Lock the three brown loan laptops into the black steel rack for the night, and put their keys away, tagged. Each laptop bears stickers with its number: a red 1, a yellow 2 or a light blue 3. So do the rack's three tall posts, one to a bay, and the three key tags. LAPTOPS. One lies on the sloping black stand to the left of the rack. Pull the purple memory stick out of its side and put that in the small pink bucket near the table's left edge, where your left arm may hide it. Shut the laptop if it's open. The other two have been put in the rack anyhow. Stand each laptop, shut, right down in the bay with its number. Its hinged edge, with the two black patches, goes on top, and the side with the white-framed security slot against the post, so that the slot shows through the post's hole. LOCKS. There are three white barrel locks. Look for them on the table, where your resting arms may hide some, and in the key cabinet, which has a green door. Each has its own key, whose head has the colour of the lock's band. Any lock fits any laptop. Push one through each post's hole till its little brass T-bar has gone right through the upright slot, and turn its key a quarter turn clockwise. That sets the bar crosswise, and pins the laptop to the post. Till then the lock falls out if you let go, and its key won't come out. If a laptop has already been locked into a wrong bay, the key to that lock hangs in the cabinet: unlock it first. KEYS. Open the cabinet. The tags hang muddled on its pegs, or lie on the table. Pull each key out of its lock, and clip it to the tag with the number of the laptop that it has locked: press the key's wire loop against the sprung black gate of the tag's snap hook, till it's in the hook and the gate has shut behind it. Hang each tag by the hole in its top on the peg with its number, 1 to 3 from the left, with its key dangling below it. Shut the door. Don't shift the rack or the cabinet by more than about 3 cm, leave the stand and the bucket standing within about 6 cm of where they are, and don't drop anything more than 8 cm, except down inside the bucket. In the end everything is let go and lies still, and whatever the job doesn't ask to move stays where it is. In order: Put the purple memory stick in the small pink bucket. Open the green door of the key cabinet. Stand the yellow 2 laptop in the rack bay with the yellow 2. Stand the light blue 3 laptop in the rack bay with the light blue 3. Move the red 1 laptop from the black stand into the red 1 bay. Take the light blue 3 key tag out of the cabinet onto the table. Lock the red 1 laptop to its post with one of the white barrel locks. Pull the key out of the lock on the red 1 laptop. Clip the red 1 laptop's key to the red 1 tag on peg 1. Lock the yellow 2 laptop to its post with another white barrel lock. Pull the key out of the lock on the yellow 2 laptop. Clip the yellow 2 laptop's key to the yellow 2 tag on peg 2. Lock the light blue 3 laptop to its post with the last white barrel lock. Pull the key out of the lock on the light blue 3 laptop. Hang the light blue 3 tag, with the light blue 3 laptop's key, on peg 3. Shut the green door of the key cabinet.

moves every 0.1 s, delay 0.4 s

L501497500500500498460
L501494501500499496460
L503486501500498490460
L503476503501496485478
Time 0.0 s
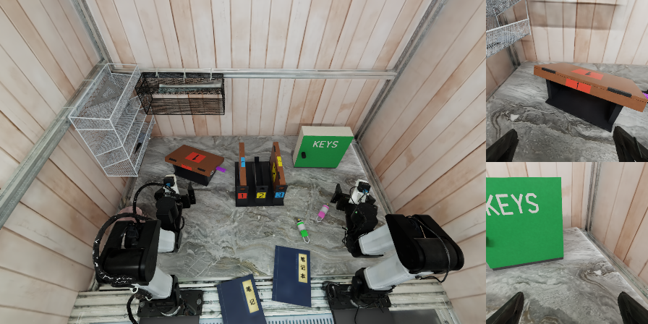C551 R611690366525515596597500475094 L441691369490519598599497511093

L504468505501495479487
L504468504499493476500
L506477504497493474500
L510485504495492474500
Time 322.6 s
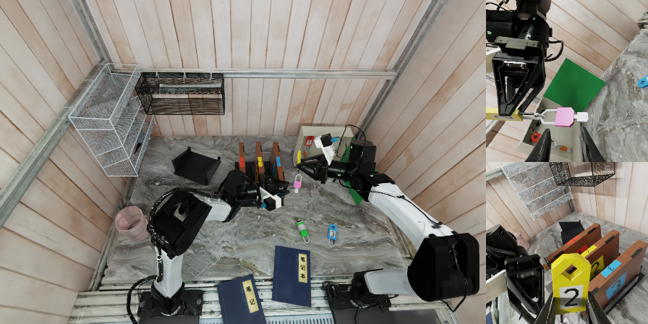C551 R552654368414529542550531581030 L544669351599496511510583445028

R532522530510526497490 L481492503483480499500
R535520532511527496490 L481493504483480500500
R536518533513528496490 L480496503483479500500
R538518534513529496490 L480497503482479500500
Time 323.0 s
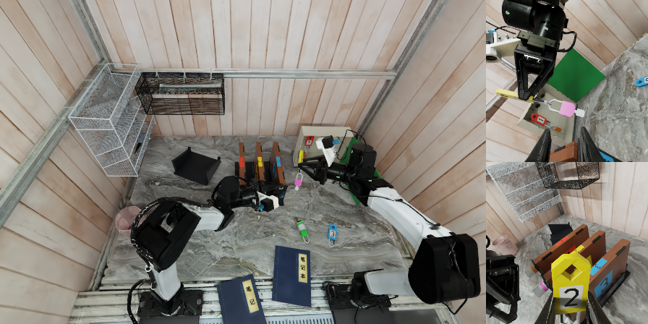C551 R556659372421529554561526575030 L538668349596500527518573435028

R538523535512529496490 L478499503481479500500
R539525534511530497490 L478500503481479501500
R539523533512530497490 L477501502481479501500
R540520531513530497490 L478502501482480501500
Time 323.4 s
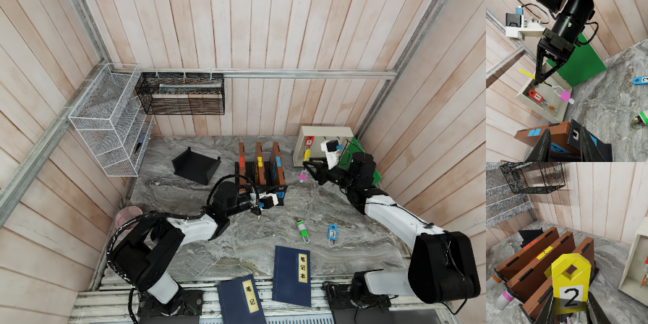C551 R565664379438525574578517560030 L533669348590509543530560426028

R540517530514530497490 L477503501481479501500
R538515528514530496490 L477504501481479502500
R538514526515530496490 L476503500480479502500
R539514524515530496490 L477500500481479501500
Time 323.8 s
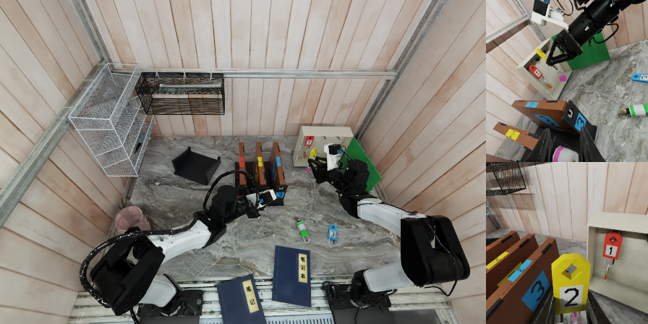C551 R574673389461521590592510538030 L527669347581520555542545421028

R539511526515528496490 L478494502482479500500
R536504528515526496490 L481490502485480500500
R527492522514519497490 L485488503490485499500
R521488520512515498490 L485489502490485499500
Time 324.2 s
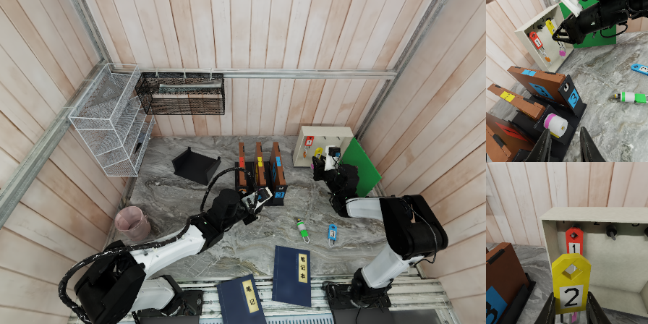C551 R583682397486515598599504514030 L520675344569538562555529422028

R516491517509511498490 L485489502490486499500
R513497516507509498490 L488485502492487499500
R510504514503506497490 L488483502492487498500
R508506511502504497490 L488485501492487499500
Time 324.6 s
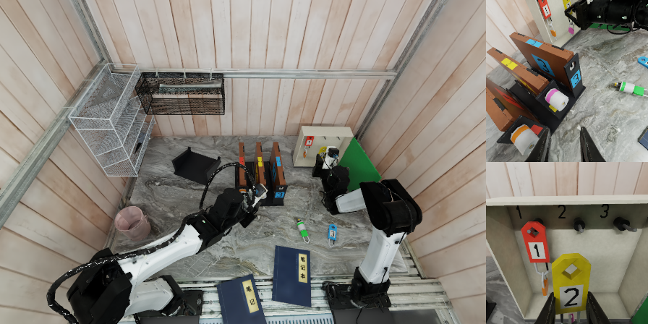C551 R590685405505506600600501495030 L515677343557551564566517427028

R507504511501503498490 L488486501493487499500
R506506507501503498490 L491485502496490499500
R506508505500503498490 L492486502497491499500
R506511505499503498490 L492486503497491499500
